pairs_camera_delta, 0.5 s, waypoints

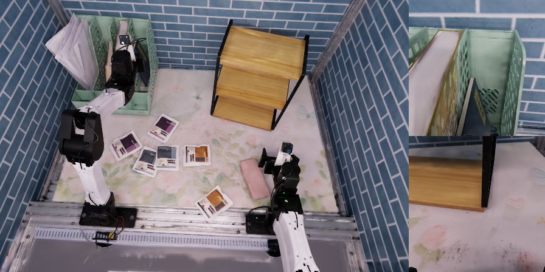R 279 63 954, 8 -65 75, 99 11 -1, 89. L -285 -335 985, -6 -78 62, 100 -3 5, 12. Camera 959, 3 -48 -87

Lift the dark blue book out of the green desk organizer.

R: position x=+0 y=+0 z=+0 | L: position x=+6 y=+55 z=+79 rotation rx=-1.3 ry=-9.1 rz=-16.4 grip=+19
